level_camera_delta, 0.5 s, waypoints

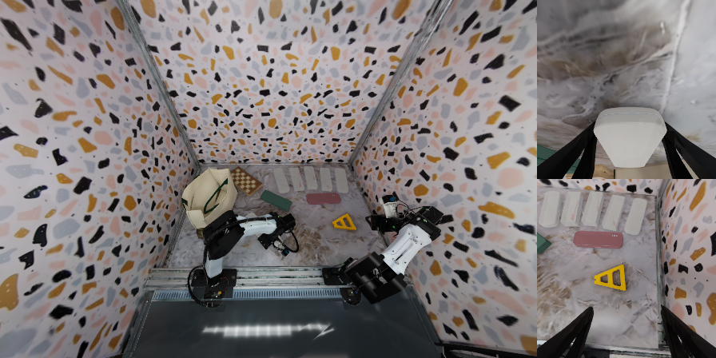R 505 677 335, -3 76 64, 100 -3 8, 88. L 13 869 307, -12 98 13, -73 0 -69, 74. Camera 885, 1 77 64, 100 -1 0

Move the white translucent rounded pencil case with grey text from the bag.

R488506489502498505501 L500500500500500500497
